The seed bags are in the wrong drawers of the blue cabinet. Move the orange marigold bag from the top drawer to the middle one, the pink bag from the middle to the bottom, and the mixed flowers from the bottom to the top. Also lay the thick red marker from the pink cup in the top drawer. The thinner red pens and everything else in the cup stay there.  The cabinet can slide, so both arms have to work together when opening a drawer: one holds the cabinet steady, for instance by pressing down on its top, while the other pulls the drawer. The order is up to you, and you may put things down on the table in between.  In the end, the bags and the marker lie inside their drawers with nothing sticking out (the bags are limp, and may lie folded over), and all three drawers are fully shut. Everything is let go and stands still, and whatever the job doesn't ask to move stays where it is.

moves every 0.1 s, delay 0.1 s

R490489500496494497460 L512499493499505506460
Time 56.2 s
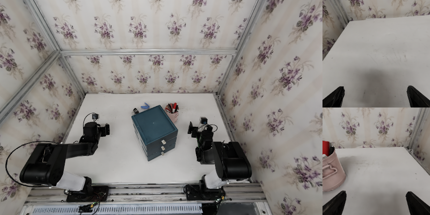C549 R558688382504520598600503495089 L399696382479545587598516516088

R480477500493488495460 L524498485498510511460
R480474502494488495471 L522497485498509511464
R474472502492484494491 L523494484498510514483
R470487498485482492495 L524494483498510517492
R473494496486484493500 L519498484497508515500
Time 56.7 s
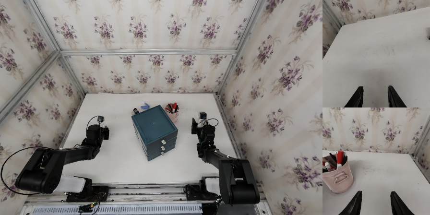C549 R554677382495523597600498506041 L408695377485545588597526503032

R471485494487482492500 L521498482497509516500
R469483493486481492500 L521498480496509517500
R473484494488484493500 L516499482497507515500
R471478493490482493500 L517498481497508516500
R470479490488480492500 L517500479496509518500
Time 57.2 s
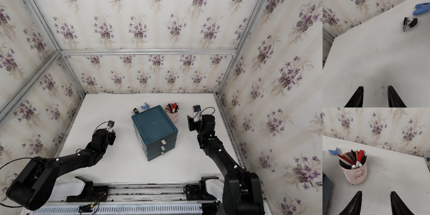C549 R544669382479536591596492525041 L419693371492544589590542487032

R476482491490484494500 L512501482496507515500
R473477491490482493500 L513500480496509516500
R471481489487480492500 L512502477496510519500
R476486491489484494500 L509502480497508515500
R474483490489482493500 L510501478496509516500
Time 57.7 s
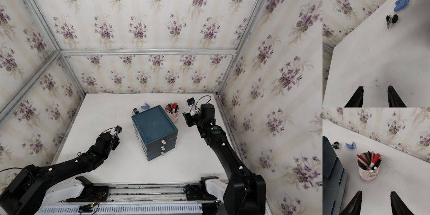C549 R535659381465548581589489545041 L428692363498546589578556473032

R472485486487480492500 L509502476496510518500
R465478487486477491500 L514500469496514521500
R462475485486475492500 L514500467496515522500
R464484481486477492500 L512502465495515523500
R467492479485479493500 L511503465495514524500
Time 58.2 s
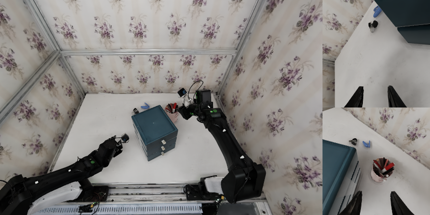C549 R524648381454560565575488565041 L436691353508548587559568457032

R471498477486481493500 L512501464496514524500
R473497479487483494500 L514496466497514523500
R476497481490485495500 L516492467498513522500
R478497483491487496500 L517491468499512521500
R485500485493490497500 L508493480500506516500
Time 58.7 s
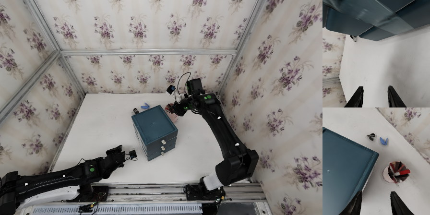C549 R513645377448572546559492580041 L446692337517556581525577441032

R486499487494491498500 L508493482500505515500
R485498488494491498500 L511493480500506516500
R486496490496492499500 L514490483501505512500
R484496490496491499500 L518490483501506512500
R484497489495491499500 L519491483501507514500
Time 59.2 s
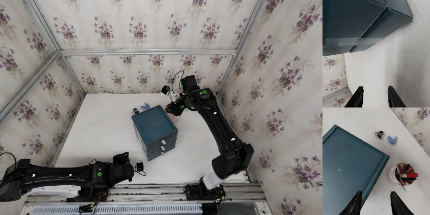C549 R509645374448576538552494585041 L454691328518562576500578437032

R486496491496492500500 L516491486501506512500
R486497490496493500500 L521490486501507512500
R487498489495493499500 L524491487501508514500
R488496491496493500500 L521492490501507512500
R487497492496493500500 L525492490500509514500
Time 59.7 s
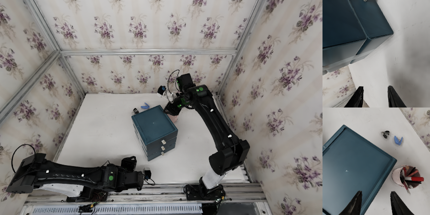C549 R505644373447579532547496588041 L465690321517566573480575437032

R488498490495493499500 L527492491500511517500
R488498491496494500500 L523494492499510515500
R487498490496493500500 L527495494499511516500
R487498489496493499500 L529496496498513519500
R485497490496492499500 L538496499497515522500
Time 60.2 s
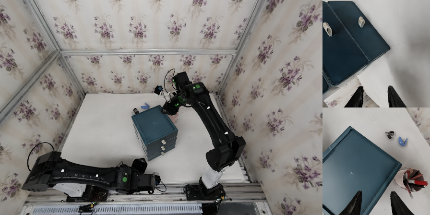C549 R502644372447580527543498590041 L476688318515569571461570440032

R484497490495491499500 L540496503497517523500
R489499490495493499500 L533496508497516523500
R493500491496495500500 L525497511498515523500
R496501490496496500500 L518498511498513521500
R496500491497497501500 L508500506498509516500
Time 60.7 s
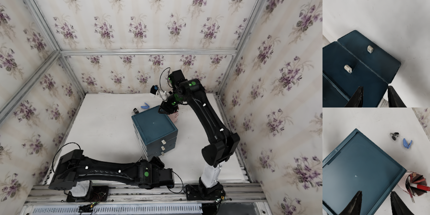C549 R498643371447582522538499593041 L494687320512574566437558448032

R496499492498497501500 L505500506498508514500
R495499493498497501500 L504500507498507513500
R496499494498497501500 L506499508499506511500
R497498496 L506500507499505510500
R499499499 L504500506499504510500
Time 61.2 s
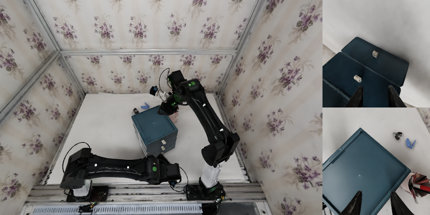C549 R498643369447582519536501593041 L499687323510576564426549453032

L504500506499504509500
L503500507499503509500
L502500506499503509500
L500500505499502507500
L498501503499502506500
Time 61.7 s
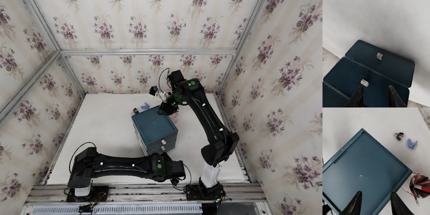C549 R497643369446582518535502594041 L502686324508577563421544457032

L495501502499501505500
L496500502499500505500
L496500502499500504500
L496500502499499504500
L496501502499499503500
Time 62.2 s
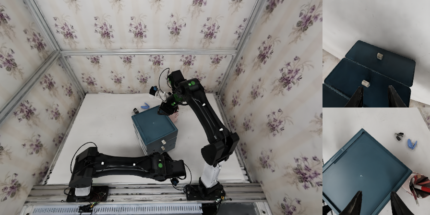C549 R497643369446582518535502594041 L502686325507577563420542458032

L498501501
hold
hold
hold
hold
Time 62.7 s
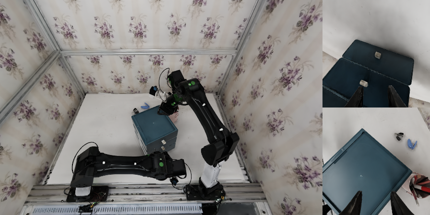C549 R497643369446582518535502594041 L501687325504578562419539457032

R500506499
R500512498
R500518497
R501517495
R501509495504500502500
R500504496506500503500
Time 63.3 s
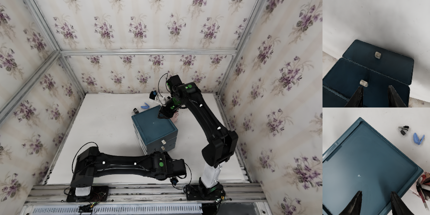C549 R498652368448584514535506594041 L501686325504578562419539457032

R500503497506500503500
R499505497505500502500
R499505498504500502500
R499505498504500502500
R499505497504500502500
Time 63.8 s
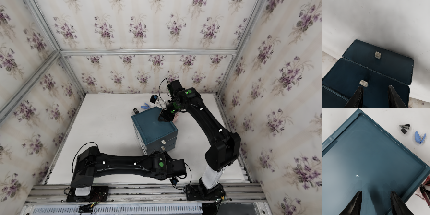C549 R498657368447583516535504594041 L501686325504578562419539457032

R499504497504499502500
R499503497504499502500
R499502497503500502500
R500505496
R500507496
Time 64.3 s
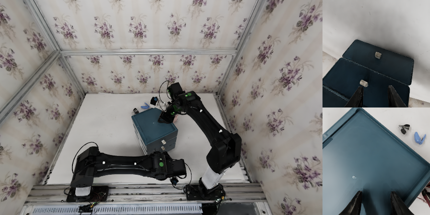C549 R498659368446582518534502594041 L502686325504578562419539457032

R500507495 L501513507502500498500
R501507495 L502527514503500497500
R501507494 L500530515503500498500
R502507494 L500533518504501499500
R502507493 L504534520505501497500
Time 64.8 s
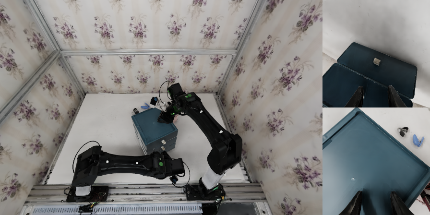C549 R497659369445581519534501594041 L501693328505578563421541455032

R502507493 L503527516505502498500
R503507494 L503525518504502499500
R503507494497500498500 L504521519504502499500
R503507494497500497500 L502518519503501500500
R503507494497500497500 L499518517502501501500
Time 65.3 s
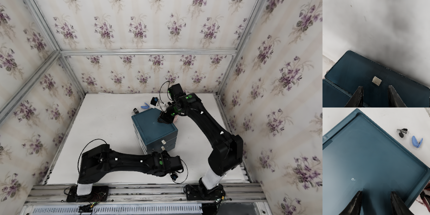C549 R497659369444580521534500594041 L503703335508576565422545456032

R503507494497500497500 L498513510502502502500
R502506495497500498500 L496508506502502502500
R502506496497500498500 L493506504502501503500
R502506496497500498500 L492505503501501503500
R502506496497500498500 L492505503501500503500
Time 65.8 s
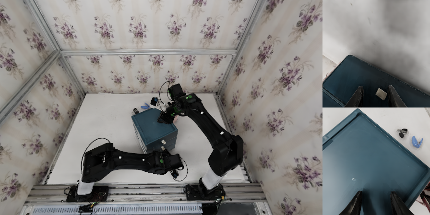C549 R497659368444580521534499594041 L505706337510575565422547458032

R502506496498500498500 L491505502501500503500
R502506496498500498500 L492504502501500503479
R502506496497500498500 L493503502501500503479
R502506497497500498500 L495500503501499502489
R502506497497500497500 L497498503
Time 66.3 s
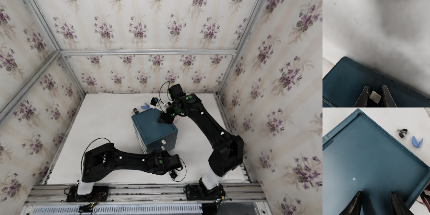C549 R497659368444580521534499594041 L504708337509576565421545458015

R502506497497500497500 L498498503
R503506497497500498500 L498498503
R502506497497500498500 L504498493497502498506
R502506497497500498500 L510498483494504496500
R502506497497500498500 L517499471488507493500
R502506497497500498500 L523499459481511489500
R502506497497500498500 L530498448476514486500
R502506497497500497500 L534499439472517484500
R502506497497500498500 L537499432473517485500
R502506497497500498500 L539499428474517486500
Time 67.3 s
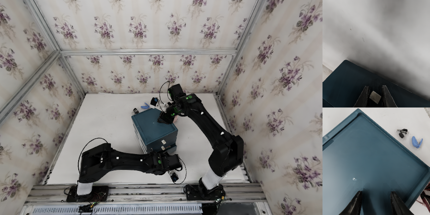C549 R497659368444580521534499594041 L507708331518582554422545457015

R502506497497500497500 L533499439478514488500
R502506497497500497500 L533499439484509491500
R502506497497500498500 L535499437490505495500
R503506497497500498500 L536499436493503497500
R502506497497500498500 L534499438495502497500
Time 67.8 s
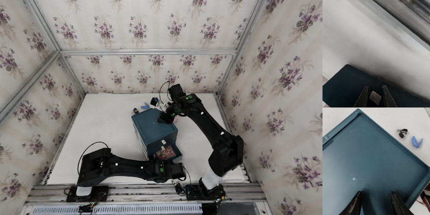C549 R497659368444580521534499594041 L515708316526586544421545459015

R502506497497500497500 L530499447496501497500
R502506497497500497500 L522500463496501497500
R502506497497500498500 L515500474496501497500
R503506497497500498500 L510500482496501497500
R502506497497500498500 L509500484496501497500
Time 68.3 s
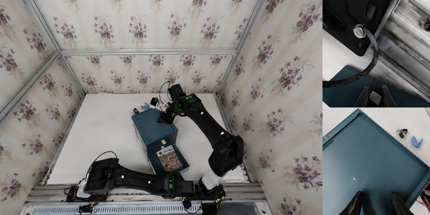C549 R497659368444580521534499594041 L522708303527586543420545459015

R502506497497500498500 L509500485496501497500
R502506497497500498500 L509500485496501497500
R502506497497500498500 L509500487496501497517
R502506497497500498500 L508500488497501497517
R502506497497500498500 L506499492498501498511
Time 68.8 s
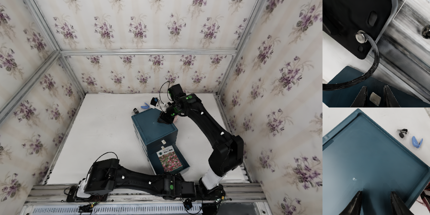C549 R497659368444580521534499594041 L523708301527587542421545458026

R502506497497500498500 L503498496
R502506497497500498500 L502498499
R502506497497500498500
R502506497497500498500 L497488497
R502506497497500498500 L494480494
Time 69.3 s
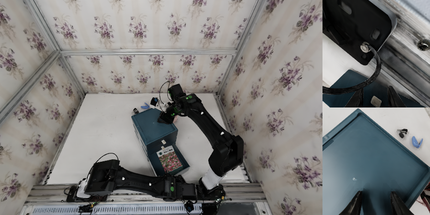C549 R497659368444580521534499594041 L524708299529587540422546458032

R502506497497500498500 L492474492
R502506497497500498500 L489472492
R502506497497500498500 L487471493
R502506497497500498500 L487470495
R502506497497500498500 L488473497
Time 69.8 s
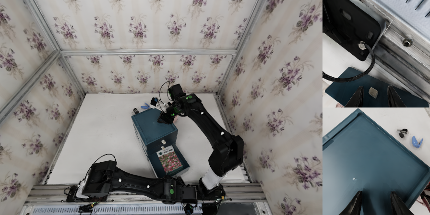C549 R497659368444580521534499594041 L522704296528588539420544458032

R502506497497500498500 L487478498
R502506497497500498500 L486482499
R502506497497500498500 L486484498
R502506497497500498500 L485484498
R502506497497500498500 L486486500
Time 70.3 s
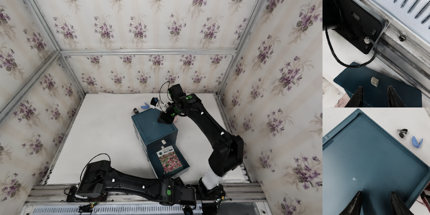C549 R497659368444580521534499594041 L521699294529587539421545458032

R502506497497500498500 L487488501
R502506497497500498500 L488490503
R502506497497500498500 L489491503
R502506497497500498500 L490491503
R502506497497500498500 L490490503
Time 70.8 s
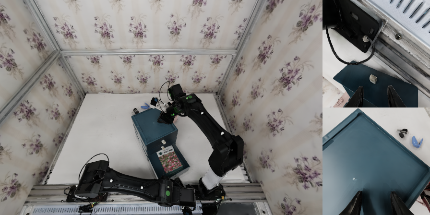C549 R497659368444580521534499594041 L520698293529588539421544458032

R502506497497500498500 L492491503
R502506497497500498500 L496494502
R502506497497500498500 L498499501
R503506497497500498500 L499502501
R502506497497500498500 L499503500
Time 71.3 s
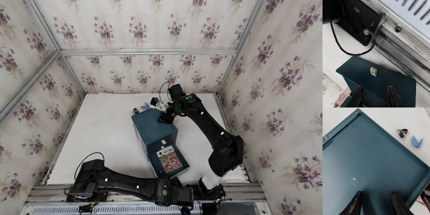C549 R497659368444580521534499594041 L518695294529587540422546458032

R502506497497500498500 L500502500
R502506497497500498500 L500502500
R502506497497500498500
R502506497497500498500
R502506497497500498500
R502506497497500498500
R502506497497500498500
R502506497497500498500
R502506497497500498500
R502493497497500498500 L484488501496500502500
R502481497497500498500 L467474503493499504500
R502470498498501498500 L456468506491499505500
R500461501501502500500 L454466510490498505500
R499455503504503502500 L456475512490498505500
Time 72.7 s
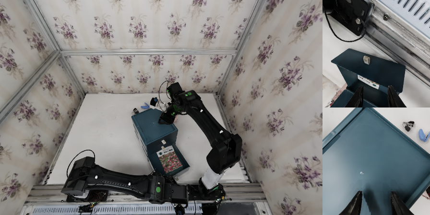C549 R498657365448584514534505594041 L509689295526589537420542456032

R502465491504507502500 L455486513491499507500
R506478479502511501500 L454492513491501508500
R508486470501514500500 L455491514491502507500
R510484467503515502500 L457489515491502506500
R510482470505516503500 L458489514491502506500
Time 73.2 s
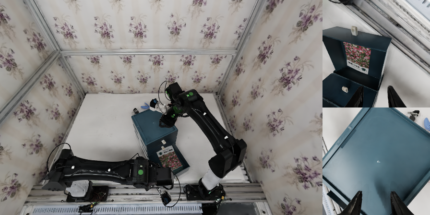C549 R501653355455588512541508591041 L493682302520593530421534449032

R510486471505516503500 L458490513491503506500
R504485487506513504500 L470495506493504505500
R503490487505513504500 L469495506493504505500
R503494485505514504500 L467495508492504505500
R504498476504515504500 L460493513491502505500
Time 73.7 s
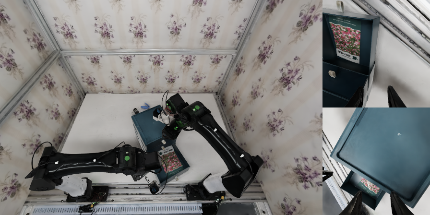C549 R505655340462591515553509584041 L481678309515596524420526446032

R500489487507512506500 L469493508493503504500
R499491490507513507500 L470494505493504504500
R498498489506514506500 L467495506492504504500
R498507481504515505500 L460494510490503505500
R495497492506513507500 L469494506492503504500
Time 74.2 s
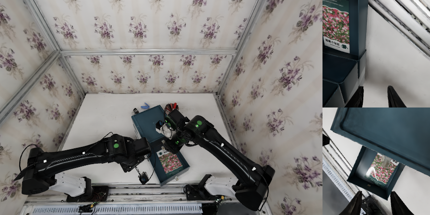C549 R509661326470594515562507578041 L468675316511598519421520443032

R494498495506515509500 L470494503492505504500
R492503495505516508500 L468494504491505504500
R492512487504516507500 L462491509490504504500
R489502495505513509500 L471492505492504502500
R487504498505515510500 L473491503492506502500
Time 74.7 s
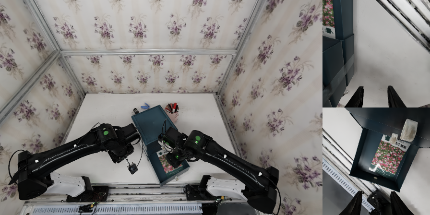C549 R512670314478596515570505571041 L455673323505599512421511439032

R485508497504516510500 L472489505492506501500
R485514492503516509500 L468487509492504501500
R484507497503514511500 L475487505493505500500
R482503503504514512500 L488490497495506499500
R480501506504513512500 L497493492496506498500
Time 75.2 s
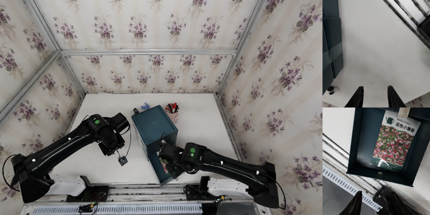C549 R514680308485598515579503562041 L444671328500600506421504439032

R479502504503511512500 L500494492496505498500
R479501505503510511500 L501494493497503498500
R479500506503508511500 L501494494497503497500
R479498507503507511500 L501494495497502497500
R479497507503506511500 L501495496498502498500
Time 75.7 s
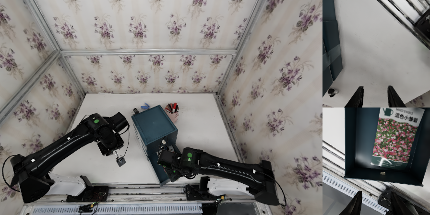C549 R514686305487598515584503554041 L443671327500600504419503441032

R479497506503506511500 L500497497
R479497506503505510500 L500499498
R479497506503505510500
R479494507503505510500
R480492508504504511500
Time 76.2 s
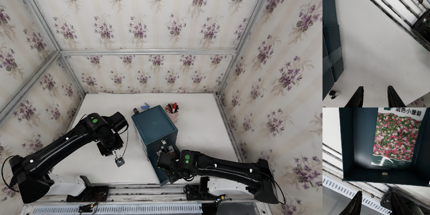C549 R514689304488598514586503550041 L443670326502600502418503443032

R480490509504503511500
R481490509504502510500
R481489509504502510500
R481489509504502510500
R482490508504502510500
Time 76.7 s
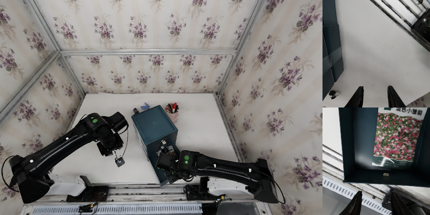C549 R513689304487598515587504549041 L443670326502600502418503443032

R485490507503501508500
R489491505502501506500
R493493503502500504500
R496494502501500503500
R499497501
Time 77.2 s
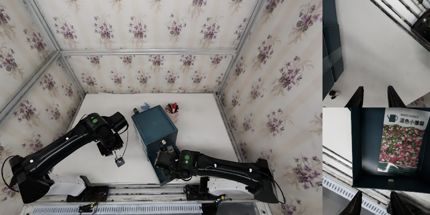C549 R509687306481596518587508549041 L443670326502600502418503443032

hold
hold
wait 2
R499513504499498493491
R497527509498496486491
R495538512497495481495
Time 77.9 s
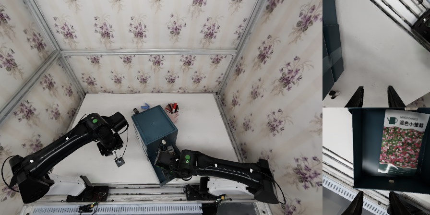C549 R508688307482597518587508548035 L443670326502600502418503443032

R494542513497493481500
R495541510499493487500
R497537507500494493500
R500537503501496496500
R505538500500497496500
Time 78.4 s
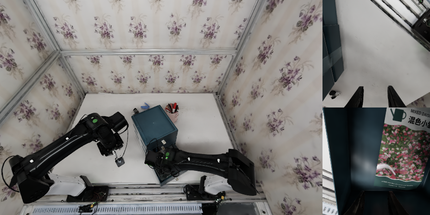C549 R506702311499599514585493552033 L443670326502600503418503443032

R505533500500498497500
R504528500500498498500
R504520499500498497500
R507514498500498497500
R508510498499498496500
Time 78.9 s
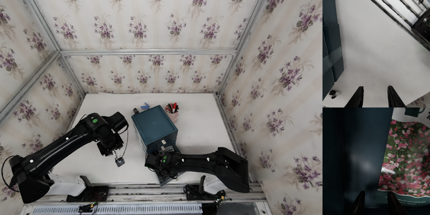C549 R505711312499599515585493552033 L443670326502600503418503443032

R510510497499498495500
R511510497499498495500
R512510496499499495500
R511508497499499495468
R508505497499499496468
